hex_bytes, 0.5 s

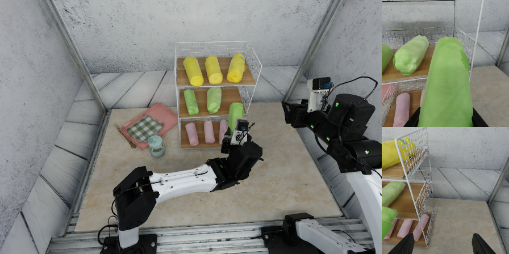R 338 413 446, -12 27 96, 99 0 12, 63. L 164 537 434, 11 11 99, 99 1 -11, 43. Camera 830, 0 76 64, 100 0 0

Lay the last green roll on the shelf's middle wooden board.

8008008008008008005418037D0AA28BC7D07DAFFF
